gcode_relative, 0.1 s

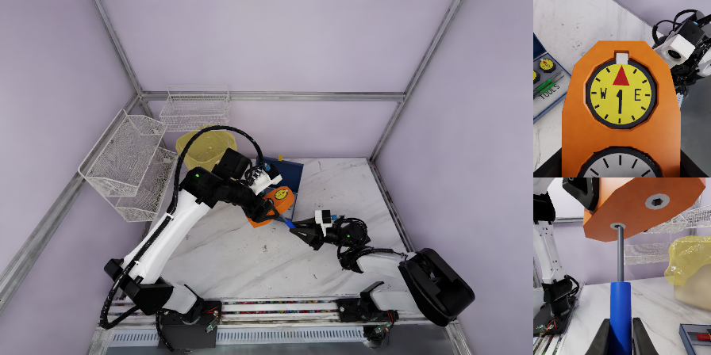R 204 -44 237, 15 98 14, 99 -15 -4, 16. L 222 40 336, 10 -70 -71, -86 -42 29, 68. Camera -128 64 901, 64 -2 -77, -2 -100 2

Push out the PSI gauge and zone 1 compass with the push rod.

T1 G91 G1 X0.0 Y0.0 Z0.0 A0.0 B0.0 C0.0 S0.0
T2 G91 G1 X0.0 Y0.0 Z0.0 A0.1 B0.1 C0.0 S26.8
